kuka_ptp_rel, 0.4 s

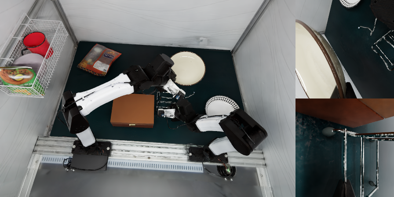R joints 40 84 17 26 3 -62, 256 -104 32, 61 45 -65, 73 0 68, 3. L joints -57 97 96 -41 -4 88, 281 -87 292, 48 -58 -66, -40 53 -75, 7. Camera -158 10 927, 46 2 -89, 6 -100 1

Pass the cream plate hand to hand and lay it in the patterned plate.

R: PTP_REL {A1 0.21, A2 -2.17, A3 -0.68, A4 -4.01, A5 0.39, A6 0.25}
R: GRIP(19.0)
L: PTP_REL {A1 0.00, A2 0.00, A3 0.00, A4 0.00, A5 0.00, A6 0.15}
L: GRIP(0.0)
